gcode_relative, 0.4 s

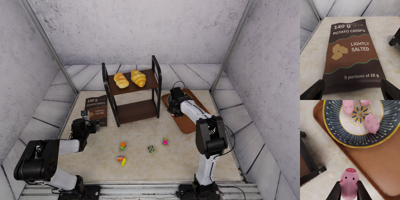R 451 -220 112, 45 0 -89, -34 -92 -17, 23. L 388 333 86, 87 11 -48, 11 -99 -4, 87. Camera -130 -59 886, 66 0 -75, -1 -100 -1

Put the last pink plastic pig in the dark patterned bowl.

T1 G91 G1 X41.8 Y-19.0 Z-6.8 A-3.9 B-1.4 C-6.9 S17.0
